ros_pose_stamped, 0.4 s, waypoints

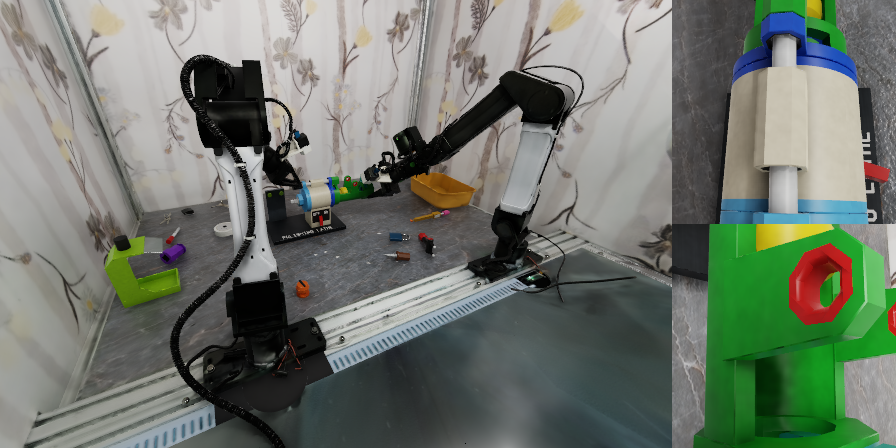R 387 -124 106, 63 52 -58, 68 -2 73, 56. L 395 117 158, 10 -70 -70, -99 -1 -13, 20. Camera -328 326 430, 80 -37 -48, -42 -91 0
right_pose: {position: {x: 0.3875, y: -0.1237, z: 0.1056}, orientation: {x: 0.555, y: 0.693, z: 0.451, w: 0.093}}
right_gripper: {position: 0.0561}
left_pose: {position: {x: 0.3951, y: 0.1166, z: 0.1576}, orientation: {x: 0.637, y: -0.668, z: 0.312, w: 0.224}}
left_gripper: {position: 0.0197}

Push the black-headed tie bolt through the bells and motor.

right_pose: {position: {x: 0.3790, y: -0.1032, z: 0.1159}, orientation: {x: 0.518, y: 0.707, z: 0.476, w: 0.075}}
right_gripper: {position: 0.0153}
left_pose: {position: {x: 0.3820, y: 0.0954, z: 0.1672}, orientation: {x: 0.541, y: -0.707, z: 0.431, w: 0.146}}
left_gripper: {position: 0.0000}
